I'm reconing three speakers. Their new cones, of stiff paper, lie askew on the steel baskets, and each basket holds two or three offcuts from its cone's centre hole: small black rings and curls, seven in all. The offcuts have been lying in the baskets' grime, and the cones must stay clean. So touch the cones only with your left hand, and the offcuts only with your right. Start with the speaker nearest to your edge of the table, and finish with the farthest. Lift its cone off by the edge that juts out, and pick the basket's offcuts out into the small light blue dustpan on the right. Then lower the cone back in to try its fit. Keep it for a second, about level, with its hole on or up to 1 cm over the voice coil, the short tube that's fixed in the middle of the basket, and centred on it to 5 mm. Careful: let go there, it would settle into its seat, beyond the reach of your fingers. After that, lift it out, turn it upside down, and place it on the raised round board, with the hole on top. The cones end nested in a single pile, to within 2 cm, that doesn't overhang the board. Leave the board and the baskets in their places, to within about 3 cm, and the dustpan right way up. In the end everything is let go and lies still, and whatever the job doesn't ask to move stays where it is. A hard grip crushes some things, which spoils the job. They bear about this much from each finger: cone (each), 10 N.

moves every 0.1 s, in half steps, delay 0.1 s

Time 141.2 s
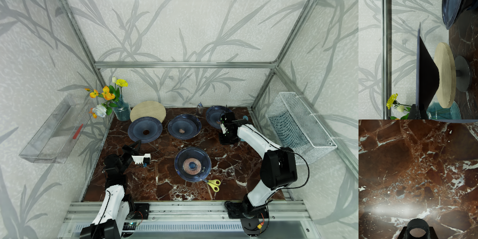C550 R580700367508597524600493496022 L450672353542504591499600496002

R646512608528578486500
R640512607528572486500
R634510606530570486500
R623508601528560486500
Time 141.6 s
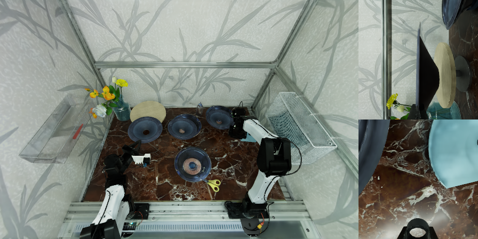C550 R602706382523594526590489459022 L450672353542504591499600496002

R614506597527554488500
R599510588523538489500
R589514579518526492500
R573520566512514494500
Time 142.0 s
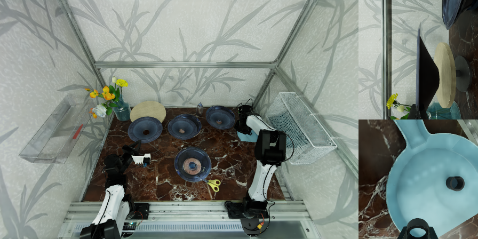C550 R619713396533590528578490439022 L450672353542504591499600496002

R561522557509508496500
R547518539507504495500
R535514528505502495500
R523504517503502497500
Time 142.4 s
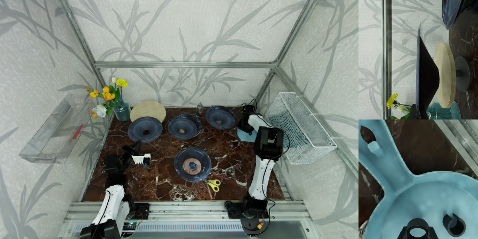C550 R625719401535590527576491435022 L450672353542504591499600496002

R517498514
R512490511
R512488509
R510488508
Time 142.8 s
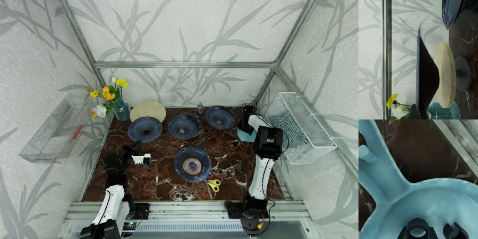C550 R626719401535590528576491435022 L450672353542504591499600496002

R510488508
R510488508
R510488508
R508488508
R507490506
R503496503
R504498501
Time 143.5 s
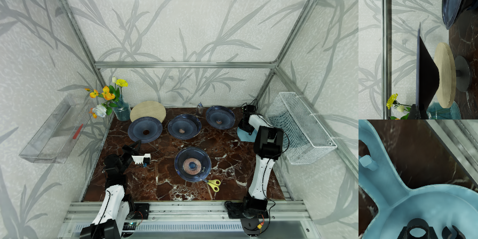C550 R627718402535589529576491435022 L450672353542504591499600496002

hold
hold
hold
hold
